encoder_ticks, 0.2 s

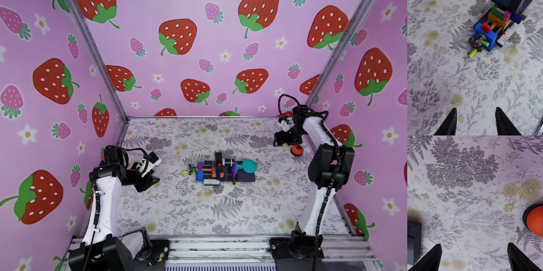R joints -8 121 107 -65 -9 -16, 454 -343 114, 20 13 -97, 16 -98 -10, 77. L joints 17 63 54 -62 39 63, 240 268 183, 41 -53 -74, -79 -61 0, 44. Camera -123 66 883, 64 0 -77, -1 -100 0
1960,3426,3269,1305,1943,1866,77,2242,2770,2657,1345,2487,2765,44

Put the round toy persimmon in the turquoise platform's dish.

1926,3453,3286,1341,1996,1938,78,2242,2769,2657,1345,2487,2765,45
